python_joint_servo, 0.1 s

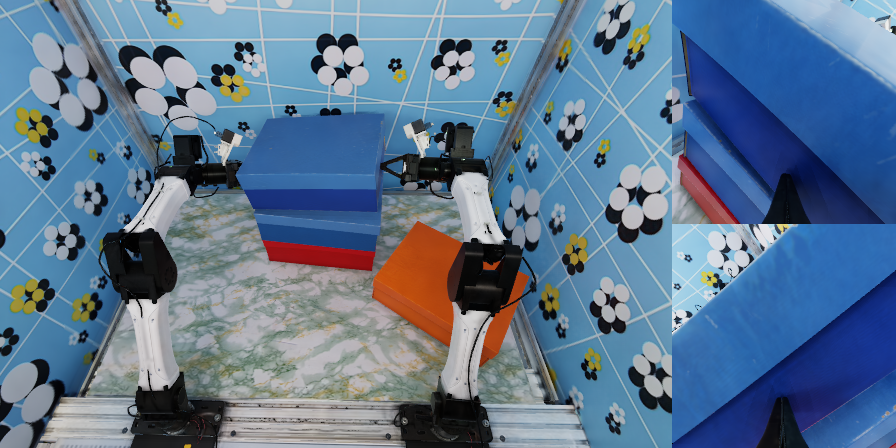R joints -4 124 125 -40 -73 0, 521 -178 329, 30 94 -19, 72 -35 -60, 0. L joints 2 129 122 -29 67 5, 557 168 276, 34 -91 -24, -77 -42 48, 0. Camera -120 -68 873, 64 2 -77, 2 -100 -1
right.servo_j([-0.067, 2.166, 2.177, -0.692, -1.270, -0.007])
right.gripper.move(0.000)
left.servo_j([0.038, 2.253, 2.132, -0.510, 1.168, 0.091])
left.gripper.move(0.000)

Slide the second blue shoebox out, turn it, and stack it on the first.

right.servo_j([-0.024, 2.216, 2.144, -0.684, -1.282, -0.043])
left.servo_j([0.002, 2.222, 2.090, -0.403, 1.221, 0.086])
